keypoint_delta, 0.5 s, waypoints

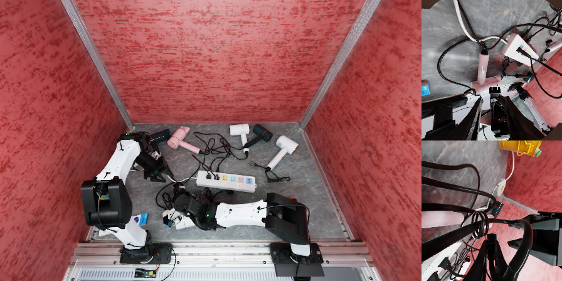R -147 739 310, -57 42 70, -52 -85 8, 13. L -189 710 358, 53 84 -13, 81 -45 38, 41. Camera 877, 0 78 62, 100 0 0

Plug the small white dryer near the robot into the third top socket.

R572481507501518482514540487 L498500500503496497495501495
